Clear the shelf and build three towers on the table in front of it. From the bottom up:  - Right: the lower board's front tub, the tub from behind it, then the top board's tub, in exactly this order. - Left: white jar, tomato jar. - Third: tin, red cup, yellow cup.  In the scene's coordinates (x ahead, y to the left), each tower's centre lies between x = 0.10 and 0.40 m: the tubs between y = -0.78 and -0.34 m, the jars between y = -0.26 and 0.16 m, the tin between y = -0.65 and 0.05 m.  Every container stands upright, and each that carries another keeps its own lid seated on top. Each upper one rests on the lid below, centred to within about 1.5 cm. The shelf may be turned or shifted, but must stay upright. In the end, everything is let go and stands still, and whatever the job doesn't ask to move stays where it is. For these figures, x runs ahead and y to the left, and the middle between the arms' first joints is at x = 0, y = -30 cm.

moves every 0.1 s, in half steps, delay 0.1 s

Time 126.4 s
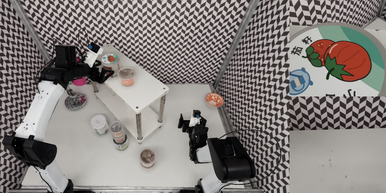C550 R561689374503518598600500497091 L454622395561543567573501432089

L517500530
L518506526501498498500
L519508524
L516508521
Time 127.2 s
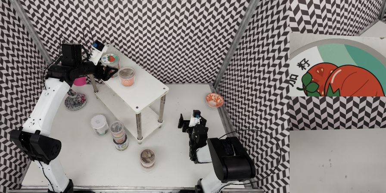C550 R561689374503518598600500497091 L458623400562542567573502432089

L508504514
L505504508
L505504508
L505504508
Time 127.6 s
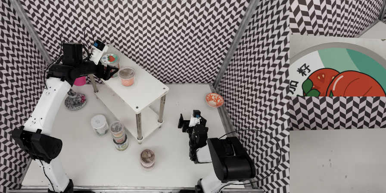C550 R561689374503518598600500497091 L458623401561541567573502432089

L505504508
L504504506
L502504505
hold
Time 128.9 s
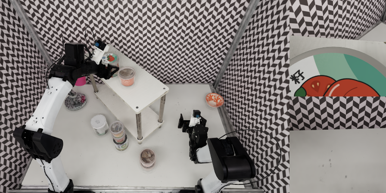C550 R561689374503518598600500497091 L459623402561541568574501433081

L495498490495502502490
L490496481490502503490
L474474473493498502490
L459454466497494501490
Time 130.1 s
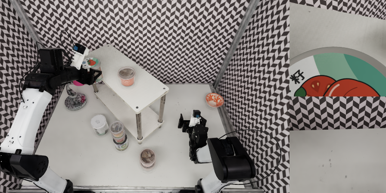C550 R561689374503518598600500497091 L438619387544543579587500451081

L449512458520472497490
L459520466518476496490
L467522475520476497490
L474530478520478497490
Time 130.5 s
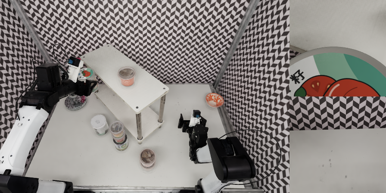C550 R561689374503518598600500497091 L433631379535544583592501461081

L481506487520484497490
L487506489520486497490
L493508489523488496490
L496532482518486496490
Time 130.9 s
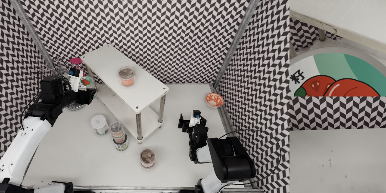C550 R561689374503518598600500497091 L430641377529543585595501468081

L494516487517488495490
L495512492518488496490
L494516493521488495490
L499534487521488495490
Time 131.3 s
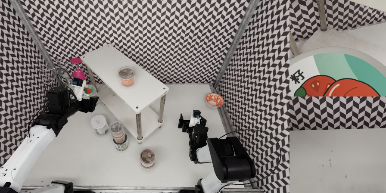C550 R561689374503518598600500497091 L431654374524544586596501473081

L497516490518490496490
L498514495518490496490
L496512499521490495490
L498532495519490494490
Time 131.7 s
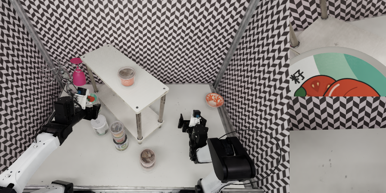C550 R561689374503518598600500497091 L431663372522544587597501475081

L498520495517492495490
L498518499518492496490
L499512504521494495490
L499524502518494496490
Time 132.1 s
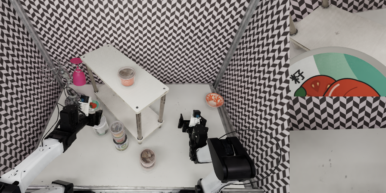C550 R561689374503518598600500497091 L432673370520544588597501477081

L499514504514496497490
L500508506514496497490
L499500508514496497490
L500506506512498496490
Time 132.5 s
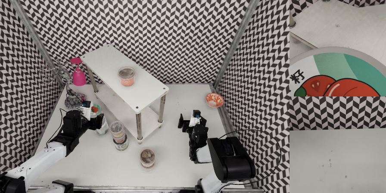C550 R561689374503518598600500497091 L432680369519543588598501478081

L499508504510498497490
L499504504510498497490
L499494504510498497490
L499492504510498497490
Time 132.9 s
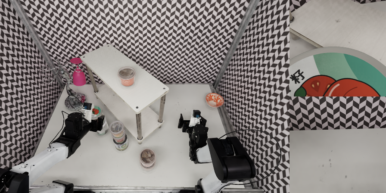C550 R561689374503518598600500497091 L432684369519544588598501478081

L499496504510498497490
L497502501507498498490
L498506499
L497498501505498498490
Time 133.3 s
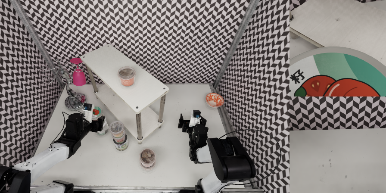C550 R561689374503518598600500497091 L432685369519544588598501478081

L497494501507498498490
L497494501505498498490
L498494499
L498494499
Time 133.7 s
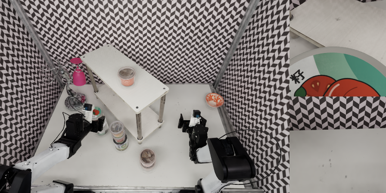C550 R561689374503518598600500497091 L432685370519544588598501478081

L498494499
L498494499
L498494499
L498494499
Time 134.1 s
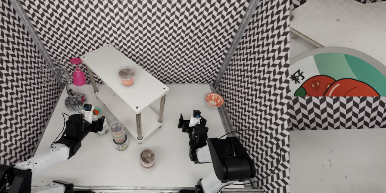C550 R561689374503518598600500497091 L432685369519543589598500479081

L498494499
L498494499
L500494500
L500494500
L500494500502500501514
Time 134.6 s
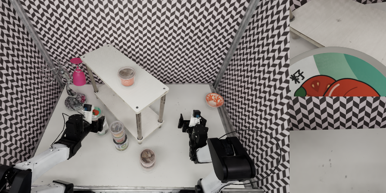C550 R561689374503518598600500497091 L432685369519542589598500479081

L500494500502500501510
L500496500502502501510
L500504500
L501514498
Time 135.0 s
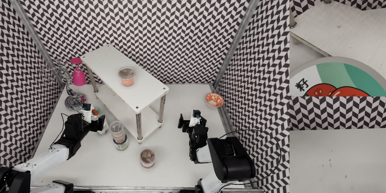C550 R561689374503518598600500497091 L432683370519539590598500480089

L501514498495500502500
L499520487486500503500
L494524476479500505500
L492500463477502504500
L492464459482500504500
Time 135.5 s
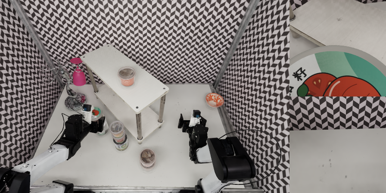C550 R561689374503518598600500497091 L431686367518546587598500479089

L497420463489502502500
L500400464493502502500
L519398471491508501500
L535400474490514503500
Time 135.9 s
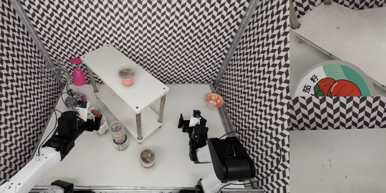C550 R561689374503518598600500497091 L431667363520543588598500478089

L550406484490518503500
L558410487490518503500
L565418492488520504500
L566424494488520504500
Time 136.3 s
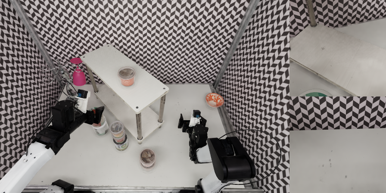C550 R561689374503518598600500497091 L442648362530542586594500467089

L565424496487518506500
L565424496489518507500
L565422496490518505500
L565424496490518505500
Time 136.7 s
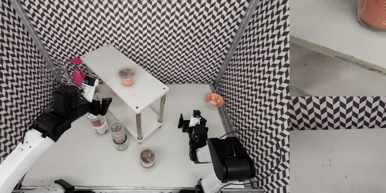C550 R561689374503518598600500497091 L454631363539542582590500456089

L560428499492516504500
L558432500494514504500
L542450501497510503500
L531464503497506501500
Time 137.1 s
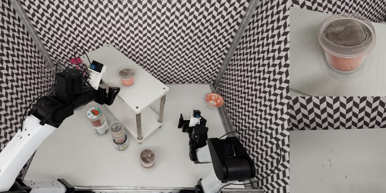C550 R561689374503518598600500497091 L464616364547540579586500449089

L513488500
L504500500
L500508500
L502506501
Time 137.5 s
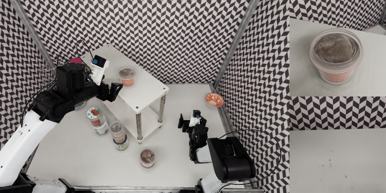C550 R561689374503518598600500497091 L466614364548540578585500448089

L502504501
hold
hold
hold
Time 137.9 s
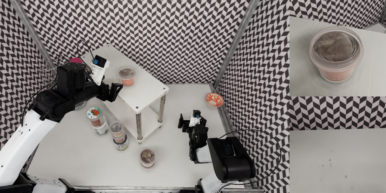C550 R561689374503518598600500497091 L466614364547541578585501448089

hold
hold
hold
hold
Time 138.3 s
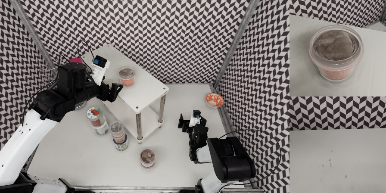C550 R561689374503518598600500497091 L466614364547542578585500448089

L507498511503502499500
L514498520505502498500
L525514541505502498500
L536526558505500498500
L531522550
L530524552
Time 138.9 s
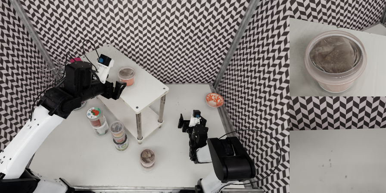C550 R561689374503518598600500497091 L470618371547542578585500448089

L529518549
L529514549
L523508541503502499500
L519498535
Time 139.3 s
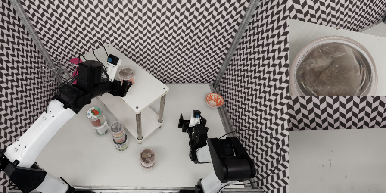C550 R561689374503518598600500497091 L475624378547544577585500448089

L513488528506500496500
L513488524506500496500
L511494523
L511496523
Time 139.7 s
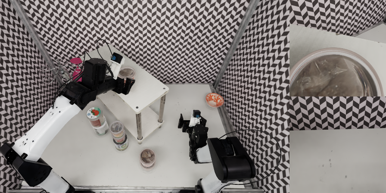C550 R561689374503518598600500497091 L477623381547543577585500448089

L508496518
L508496518
L508496518
L506494517
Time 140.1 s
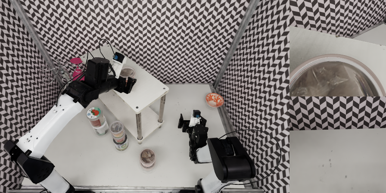C550 R561689374503518598600500497091 L478625383547543577585500448089

L505492515
L503492510
L502490507
L500490506
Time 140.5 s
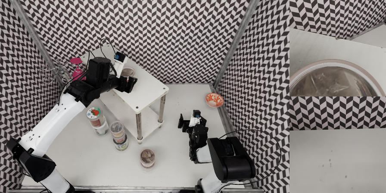C550 R561689374503518598600500497091 L479625384547543577585500448089

L500492506
L500492506
L501496503
hold
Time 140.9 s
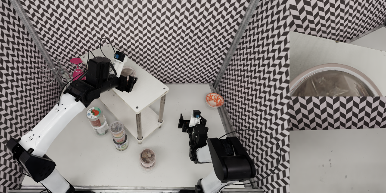C550 R561689374503518598600500497091 L479623384547541578585500448089

hold
hold
hold
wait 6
L500504500499500502460
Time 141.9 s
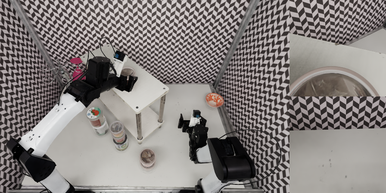C550 R561689374503518598600500497091 L479623384548541578585500448089

L499504502499500502460
L498504499499500502460
L498504499499500502460
L498504499499500502460
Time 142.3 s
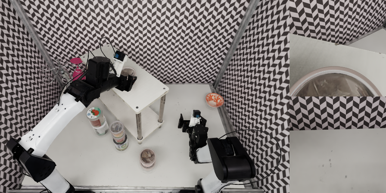C550 R561689374503518598600500497091 L479623384548541578585500448080

L495502492494500504490
L489498483491500507490
L481478463492502505490
L477458447494502504490
L476448427499506502490
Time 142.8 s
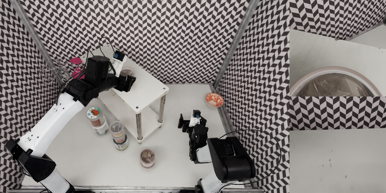C550 R561689374503518598600500497091 L478623382547545576585500448080

L475440406505508498490
L475432393508510495490
L482442387511514493490
L487458391511514493490
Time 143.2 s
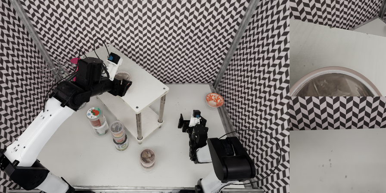C550 R561689374503518598600500497091 L474617369550545574583500445080

L490480398508514495490
L495490402508516495490
L498492406509518493490
L500490408512518491490
